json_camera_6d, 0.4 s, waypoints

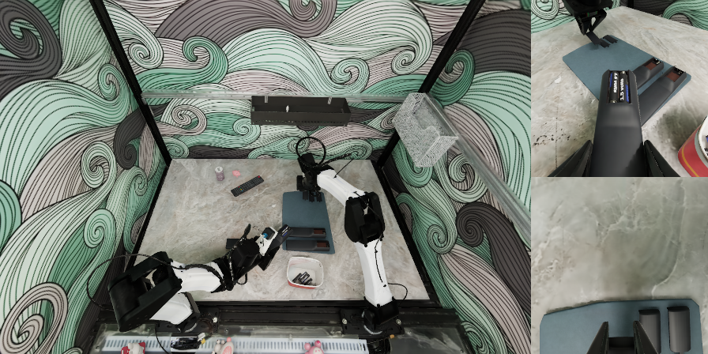R 187 47 1067, 1 24 97, 100 4 -2, 23. L 24 250 845, 62 -19 76, 71 55 -44, 44. Camera 901, 2 -64 -77
{"right": {"position": [0.187, 0.047, 1.067], "rotation": [0.044, -0.970, 0.239, 0.999, 0.041, -0.020], "gripper": 0.023}, "left": {"position": [0.024, 0.250, 0.845], "rotation": [0.333, -0.812, -0.479, 0.708, 0.551, -0.442], "gripper": 0.044}}

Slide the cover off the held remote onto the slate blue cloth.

{"right": {"position": [0.186, 0.057, 1.093], "rotation": [0.021, -0.973, 0.230, 1.000, 0.021, -0.003], "gripper": 0.019}, "left": {"position": [0.024, 0.250, 0.845], "rotation": [0.334, -0.812, -0.479, 0.708, 0.551, -0.442], "gripper": 0.000}}
